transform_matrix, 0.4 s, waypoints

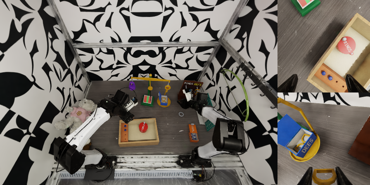R 403 -275 132, 68 45 -59, 42 -89 -19, 36. L 251 127 202, 28 -34 -90, -77 -64 0, 78. Camera -123 63 903, 62 -1 -78, -1 -100 0
right matrix: 0.606 0.420 0.675 0.403 0.115 -0.887 0.447 -0.275 0.787 -0.194 -0.586 0.132; gripper: 0.036
left matrix: 0.572 -0.772 0.277 0.251 -0.692 -0.635 -0.343 0.127 0.441 0.004 -0.898 0.202; gripper: 0.078

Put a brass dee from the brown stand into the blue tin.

right matrix: 0.281 0.716 0.640 0.400 0.159 -0.692 0.704 -0.243 0.947 -0.096 -0.308 0.141; gripper: 0.025
left matrix: 0.572 -0.773 0.276 0.250 -0.692 -0.635 -0.343 0.127 0.440 0.005 -0.898 0.202
